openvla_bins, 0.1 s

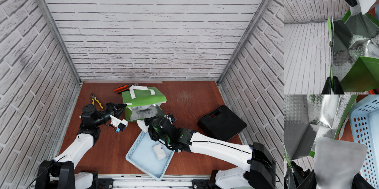R 29 158 772, -50 -13 86, 31 89 32, 49. L -94 61 774, 81 -42 42, -7 63 77, 2. Camera 886, 1 -63 -78

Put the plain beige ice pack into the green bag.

128 130 130 126 129 126 73 128 128 128 128 128 128 0
